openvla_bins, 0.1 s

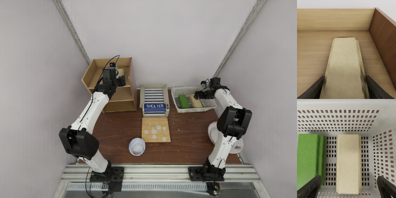R 451 -21 875, -1 15 99, 100 -4 2, 90. L -217 -146 715, -7 -43 90, 100 -5 5, 70. Camera 795, -1 -64 -77

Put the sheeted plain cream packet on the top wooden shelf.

128 128 128 128 128 128 254 128 128 128 128 128 128 181
